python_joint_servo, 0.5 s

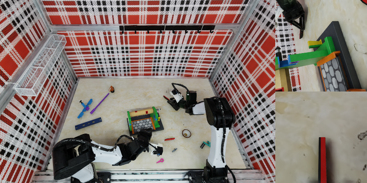R joints 3 128 64 27 -36 -24, 506 -186 12, 62 61 -50, 70 -71 1, 27. L joints -66 87 25 31 -28 68, 215 -5 92, 73 -52 -44, -42 17 -89, 53. Camera -121 64 886, 64 -1 -77, -1 -100 0
right.servo_j([0.053, 2.241, 1.111, 0.472, -0.621, -0.421])
right.gripper.move(0.027)
left.servo_j([-1.152, 1.515, 0.444, 0.537, -0.486, 1.195])
left.gripper.move(0.053)

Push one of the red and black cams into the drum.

right.servo_j([0.054, 2.226, 1.112, 0.444, -0.617, -0.422])
right.gripper.move(0.000)
left.servo_j([-1.141, 1.499, 0.454, 0.498, -0.472, 1.175])
left.gripper.move(0.054)
